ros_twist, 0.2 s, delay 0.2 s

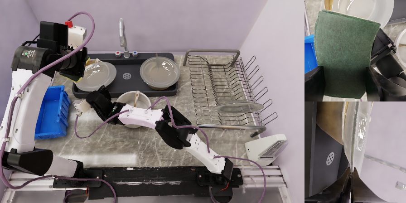R 391 230 135, 81 46 -36, 29 22 93, 4. L 338 277 345, 71 5 -71, -15 -96 -22, 53. Camera -121 9 860, 51 -3 -86, -2 -100 2

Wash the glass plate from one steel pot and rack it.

right_twist: {linear: {x: -0.075, y: -0.058, z: -0.052}, angular: {x: -0.10, y: 0.09, z: -0.01}}
right_gripper: {position: 0.000}
left_twist: {linear: {x: -0.027, y: -0.077, z: -0.018}, angular: {x: -0.01, y: 0.01, z: 0.04}}
left_gripper: {position: 0.030}
